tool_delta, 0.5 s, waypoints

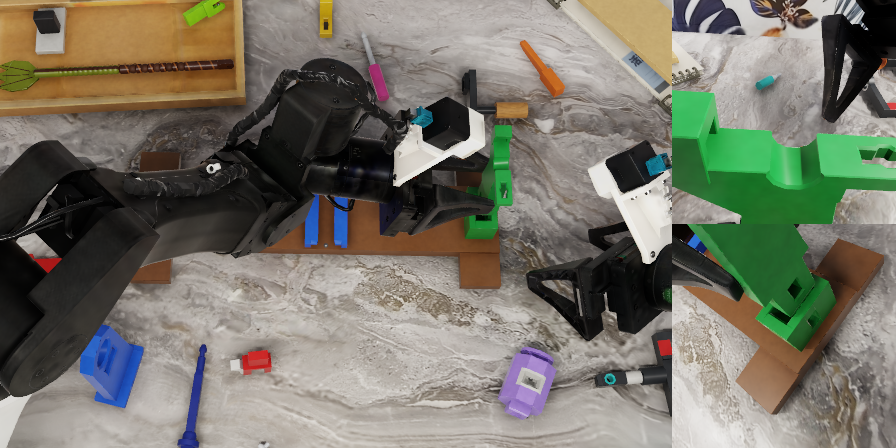R 235 747 259, -63 68 39, 74 37 56, 94. L 153 742 330, 97 25 -2, -1 -4 -100, 35. Camera 834, 2 93 36, 100 -3 0

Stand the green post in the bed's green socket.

R500500500500500500500 L471501506499498498465
